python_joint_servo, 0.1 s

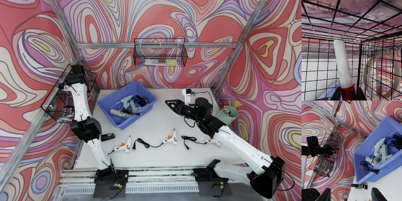R joints 34 67 58 -1 -19 55, 300 -42 342, 61 78 -16, 33 -43 -84, 51. L joints 19 119 140 -77 -20 -70, 439 512 292, 36 49 -79, 91 -1 41, 21. Camera -120 65 886, 63 -1 -77, -2 -100 0
right.servo_j([0.587, 1.162, 1.011, -0.025, -0.328, 0.952])
right.gripper.move(0.051)
left.servo_j([0.325, 2.083, 2.440, -1.350, -0.345, -1.229])
left.gripper.move(0.021)

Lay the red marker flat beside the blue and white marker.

right.gripper.move(0.052)
left.servo_j([0.280, 2.008, 2.408, -1.335, -0.416, -1.239])
left.gripper.move(0.000)
